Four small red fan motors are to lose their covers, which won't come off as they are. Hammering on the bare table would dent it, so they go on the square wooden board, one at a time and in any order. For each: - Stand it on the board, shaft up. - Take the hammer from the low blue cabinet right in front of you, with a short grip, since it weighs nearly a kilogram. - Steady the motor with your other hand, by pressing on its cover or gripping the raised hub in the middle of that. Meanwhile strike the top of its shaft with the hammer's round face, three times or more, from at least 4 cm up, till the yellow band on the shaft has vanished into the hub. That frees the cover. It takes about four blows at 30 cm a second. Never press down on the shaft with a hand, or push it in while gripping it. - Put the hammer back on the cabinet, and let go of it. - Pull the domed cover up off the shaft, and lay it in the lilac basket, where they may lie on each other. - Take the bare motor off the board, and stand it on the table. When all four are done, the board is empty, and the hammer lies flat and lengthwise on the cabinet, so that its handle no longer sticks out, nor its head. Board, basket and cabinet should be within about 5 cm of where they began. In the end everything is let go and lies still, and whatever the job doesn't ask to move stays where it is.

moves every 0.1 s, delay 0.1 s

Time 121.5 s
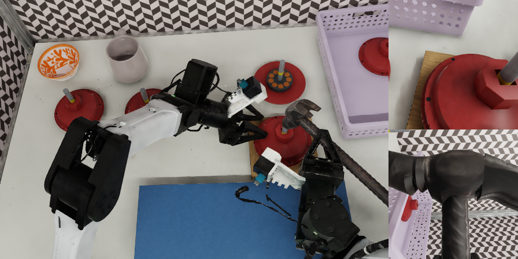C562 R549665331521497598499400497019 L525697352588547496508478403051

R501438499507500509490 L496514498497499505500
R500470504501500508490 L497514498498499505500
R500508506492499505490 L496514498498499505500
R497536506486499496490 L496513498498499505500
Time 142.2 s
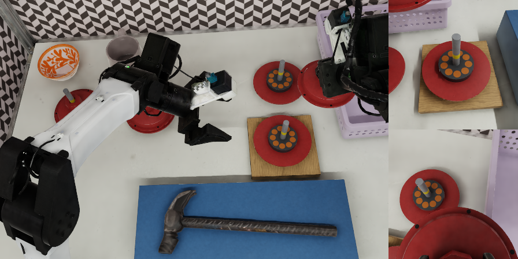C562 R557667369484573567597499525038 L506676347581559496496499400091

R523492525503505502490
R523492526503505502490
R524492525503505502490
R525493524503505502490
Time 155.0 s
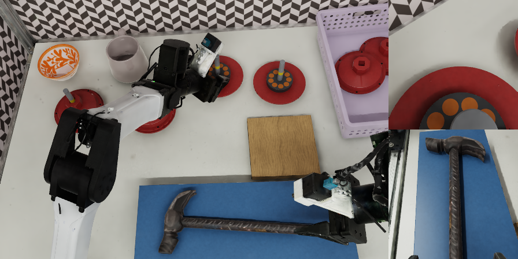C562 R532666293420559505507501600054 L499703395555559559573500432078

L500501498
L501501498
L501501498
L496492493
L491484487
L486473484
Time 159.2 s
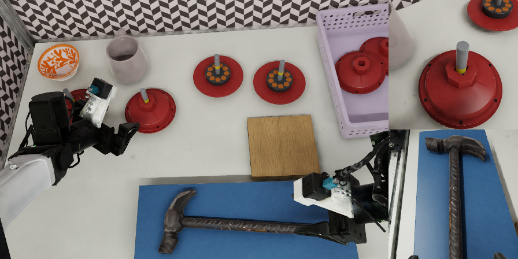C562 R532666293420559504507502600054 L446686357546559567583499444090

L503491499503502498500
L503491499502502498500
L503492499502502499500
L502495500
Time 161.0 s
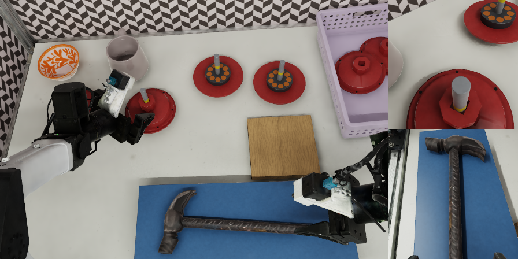C562 R532666293420559504507502600054 L454692366550556566580500440090

L506511513499497500500
L506512514
L506513512499497500500
L505513511499497500500
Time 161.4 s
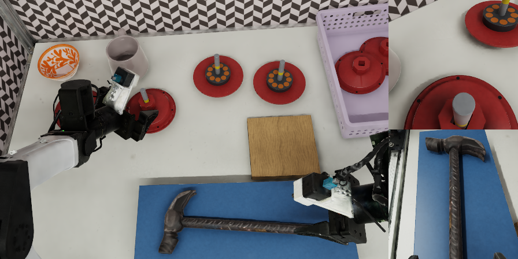C562 R532666293420559504507502600054 L455693369549556567580500440090

L506513511
L506512512
L504511510
L503509507
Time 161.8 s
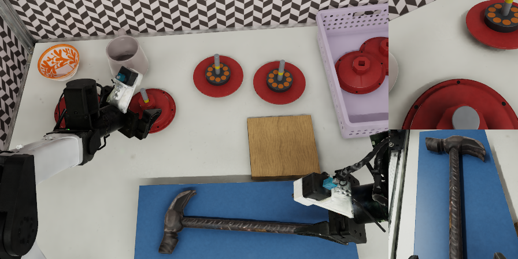C562 R532666293420559504507502600054 L457695371549555567581500441090

L501508506
L502509505
L502509505
L502509505
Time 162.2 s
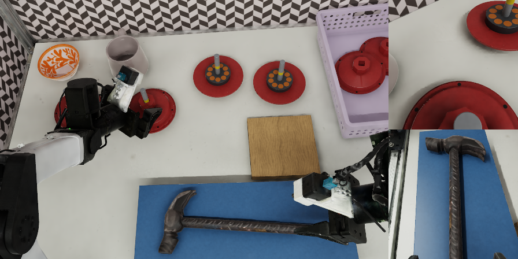C562 R532666293420559504507502600054 L457695371549555568581501441090

L501508503
L500504502
hold
hold
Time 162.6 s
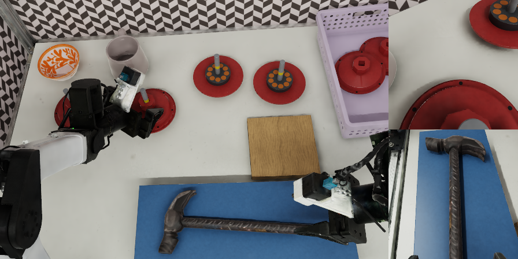C562 R532666293420559504507502600054 L457697372548556567582500442090

hold
hold
hold
L500501499500501500460
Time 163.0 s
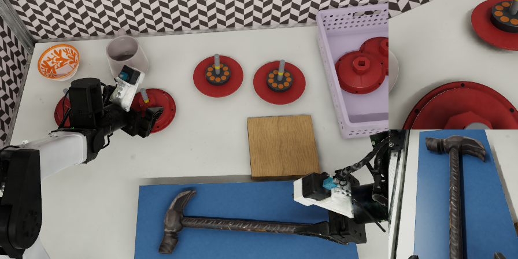C562 R532666293420559504507502600054 L457697372547556568582500443090

L500501499500501500460
L501501499500501500460
L501500499500501500460
L500500500500500500460
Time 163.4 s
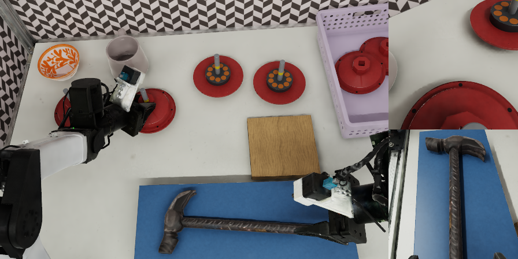C562 R532666293420559504507502600054 L457697372548556568582500443040

L499500500500500500463
L499500500500500500463
L500500500500500500463
L502486505505501499490
L504472511510502498490
L505461515514502497490
L506447518517502497490
L507433521521503496490
L507431521522503496490
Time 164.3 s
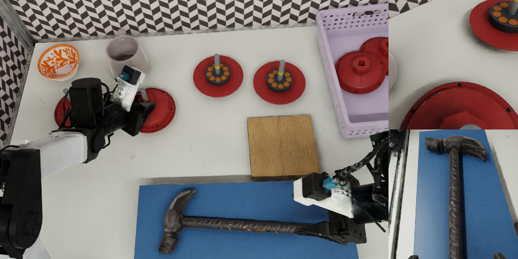C562 R532666293420559504507502600054 L457697372548556568582500442038

L506431521522503496490
L508420519522505496490
L508420518522505496490
L509421517522506496490
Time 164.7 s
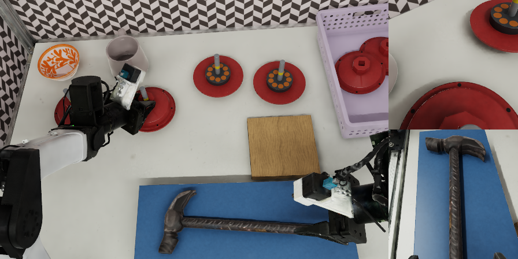C562 R532666293420559504507502600054 L457696373548557567582499442038

L509424516523505496490
L509428516522505496490
L508429516522505496490
L508429516522505496490
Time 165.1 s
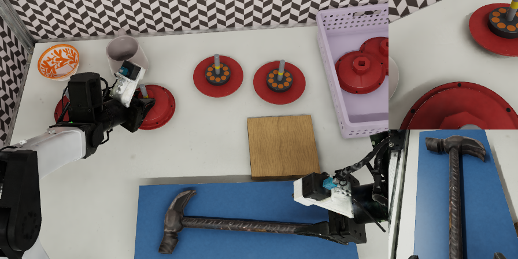C562 R532666293420559504507502600054 L458694373548557567581500441038

L509418514522507496490
L507429511519506497490
L514443504514507498490
L520462496508507499490
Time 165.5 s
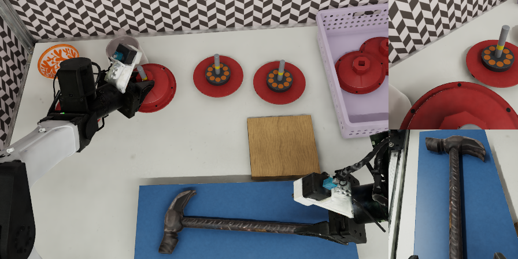C562 R532666293420559504507502600054 L460677377554545571578506437038

L527479489503509500490
L534484486502510500490
L537483485503512500490
L536479488505512499490
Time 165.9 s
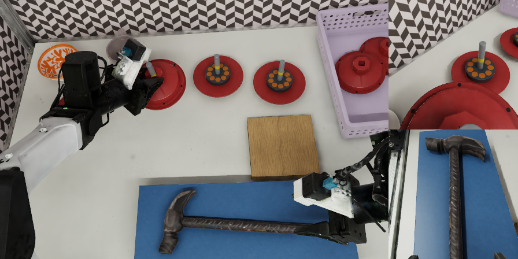C562 R532666293420559504507502600054 L468674374560546566572506431038

L534477490507512499490
L534478491507512499490
L535482490507513499490
L536485489506513499490
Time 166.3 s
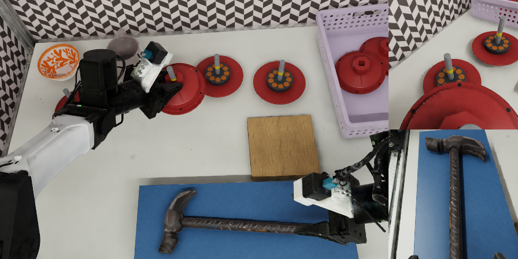C562 R532666293420559504507502600054 L479672370567546558563506422038

L536489489505514499490
L536493489503514500490
L536497490503514500490
L536502490502515500490
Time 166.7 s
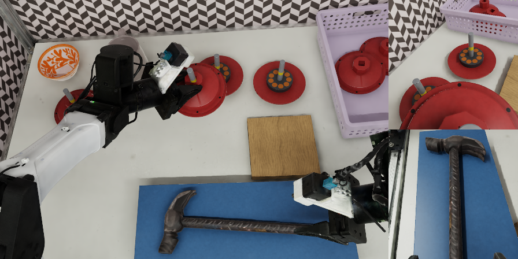C562 R532666293420559504507502600054 L490668365575543550551509415038

L536508488500515500490
L536510487499515501490
L536509487499515501490
L537506487500515500490
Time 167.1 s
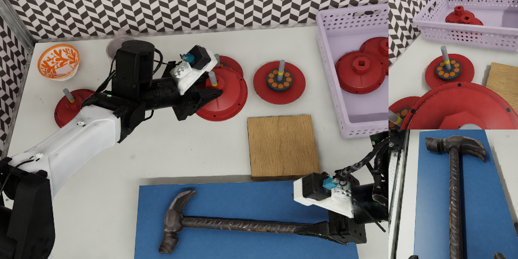C562 R532666293420559504507502600054 L501668362581544538538510408038

L537505486501515500490
L536506485500515500490
L536507485500515500490
L536508485499515500490
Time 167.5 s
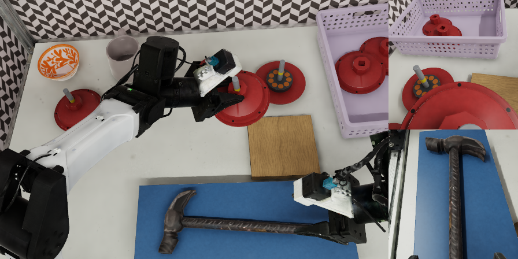C562 R532666293420559504507502600054 L513667358586544527525511404038

R491505501500500498500 L536509484499515500490
R481509501500500497500 L536509483498514500490
R474514502500501495500 L536510483498514500490
R473515506499503494500 L536511483498514500490
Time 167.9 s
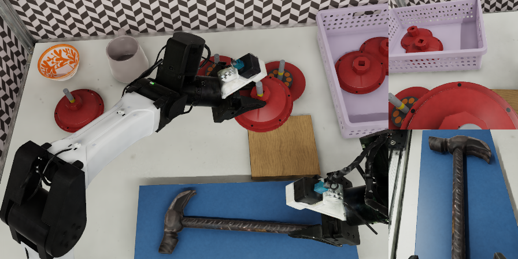C562 R528667292421561502503501600054 L524667354588544516512512401038

R473514511500505494500 L535514483498513500490
R473514513500505494500 L533517483498512500490
R472514513500505495500 L527523485497510501490
R472514512501506495500 L522527488497509501490
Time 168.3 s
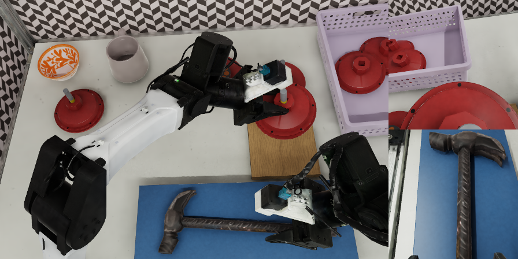C562 R520673292425567500502502600054 L535669350589544506501512401038

R471512512501506495500 L513527493497507500490
R471510513502505496500 L507526497498505500490
R471510514502505496500 L504521498498503499490
R469506516503505497500 L504517498499503498490
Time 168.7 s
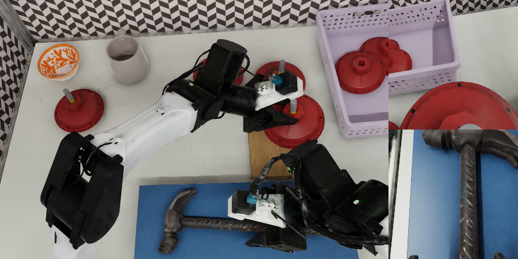C562 R512680291431572499503504600054 L539675348589546501496510401038

R467504516504504497500 L501522497497502501490
R467504515504504497500 L498532496495501503490
R476500514504504499500 L497532495495501504490
R479501513504504500500 L495537494493500505490
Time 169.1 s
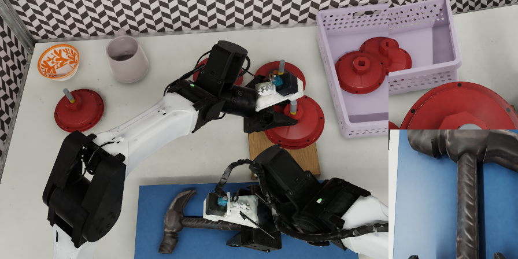C562 R503686293436577499503504600054 L539677348589546501495510401038

R481501512503504500500 L494539494492500507490
R478503511503503500500 L493541494492499507490
R482500510503503501500 L494538494493499507490
R485498510503503502500 L494536494493499507490
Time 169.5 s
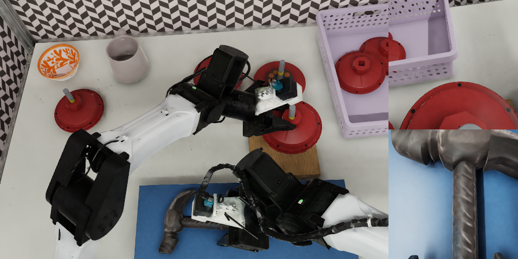C562 R499689293439579500504503600054 L539681348587549499495507400038

R486496509503503503500 L494534494493499507490
R485498509503502503500 L493534495493499506490
R485499508502502503500 L493535495493499506490
R485499508502502503500 L493535494493499507490
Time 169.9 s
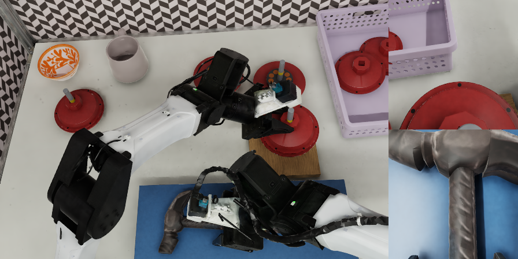C562 R497691294439579501505503600054 L538683348586551499496506400038

R486500507502502503500 L493535493492499507490
R487501506 L492535493492499507490
R490501505 L493532493493499506490
R493500504 L494530493494499505490
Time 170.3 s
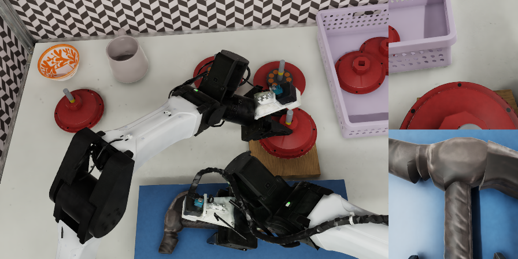C562 R495691295437578503505501600054 L537686348585553499497504400038

R495500503 L494528493494500505490
R495501503 L494526494494500504490
R496500503 L495525494494500504490
R498500502 L496525494495500504490
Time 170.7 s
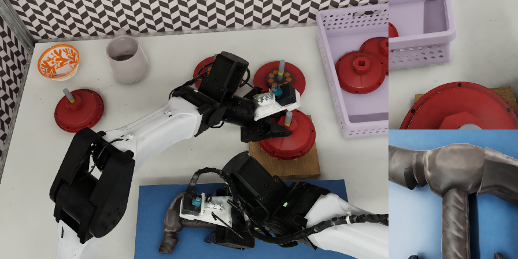C562 R493691296437577503506501600054 L537687347584554499497503400038

L496523493495500504490
L496517495496500503490
L498508498
hold
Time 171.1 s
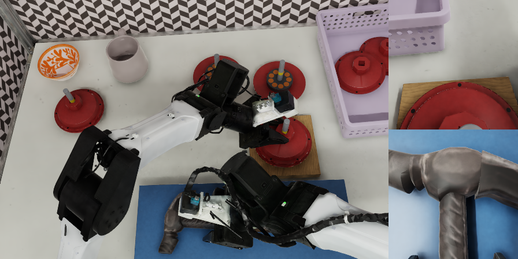C562 R493691296437577504507501600054 L536693346583556497497499400038

hold
R500500500500500499460 L499501500499500500514
R500500500500500499460 L499501500499500500514
R500501499500499500465 L500501499499500500513
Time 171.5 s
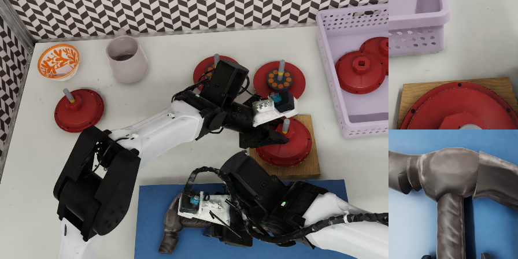C562 R493691296437577504507500600027 L536692346583555497496500400044

R501501499500500500482 L498505498498499503500
R501501499500500500482 L496507498497498504500
R501501499500500500482 L495507498498498504500
R494487503502499504490 L495508498498498504500
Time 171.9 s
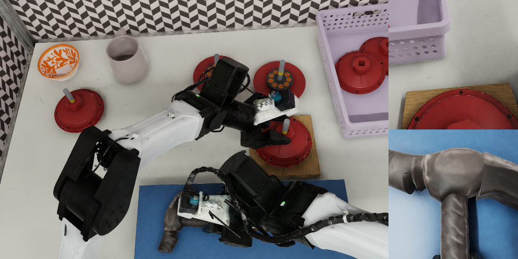C562 R493691296437577504507501600019 L537691346585553497495501400051

R488474506505498509490 L496507499498498504500
R483465509507498512490 L496506499498499503500
R479452510509497515490 L488503501496498501500
R475438512511496518490 L480500503495497498500
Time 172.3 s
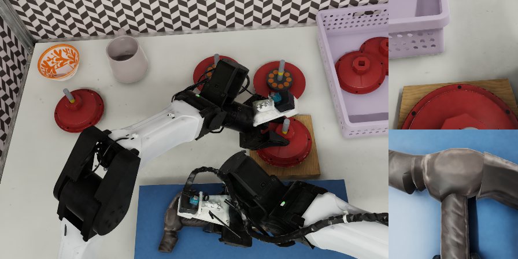C562 R493691296437577504507501600019 L536692346583555496496499400051

R479426514512498517490 L473498503493496497500
R479427514513498518490 L478494503495497496500
R477429515514497519490 L489491501498499495500
R476431514514497521490 L500491497500501495500
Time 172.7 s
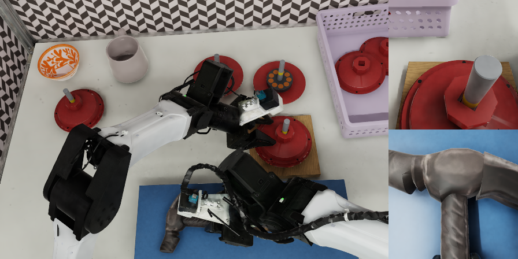C562 R494690296440580503508502600019 L529694348583556498502493400051

R475430515514497522490 L503492495500502496500
R474431515515497522490 L503491496500502496500
R474431515515497522490 L503491496500502496500
R475433514514497521490 L503492496501502497500
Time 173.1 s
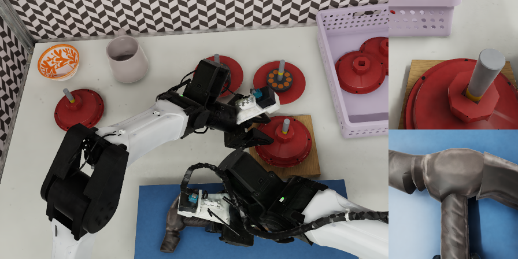C562 R494689296439579504508502600019 L528693348584555498502492400051

R481430514514498518490 L493493499499500496500
R493439515516501512490 L488499507492496498500
R506452517517505505490 L484503516486492499500
R518468520518509498490 L489507521485491500500
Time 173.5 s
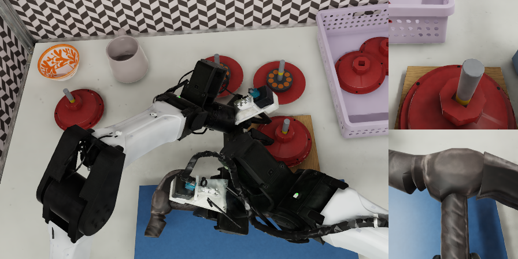C562 R490671299429570512508491599019 L527691346586551496502490401051

R525479525519513493490 L495511522486492501500
R527483529521515490490 L499524512489495502500
R528481532524516490490 L498539503490497504500
R529477535526518491490 L496540499492498504500
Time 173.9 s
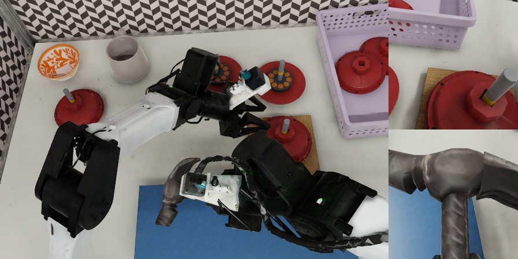C562 R497666302436572526515478596019 L526688353587548499508483402051

R530474535528518491490 L497534499494499504500
R530474535529519491490 L497527500495499503500
R531477533529519490490 L498524501496499503500
R533481532528520489490 L498524501496499503500
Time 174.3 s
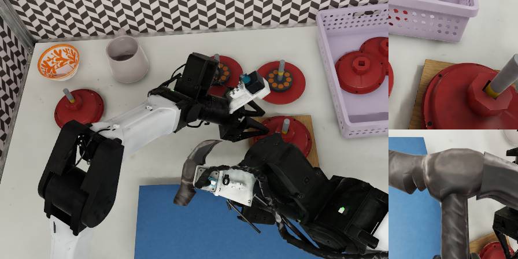C562 R506660308447570548523458588019 L525691352587549498509480402051

R535485532528522488490 L498524501496500503500
R538486532528523487490 L498522500496500503500
R538483533530524487490 L498514501497500502500
R539478533531524488490 L498503502
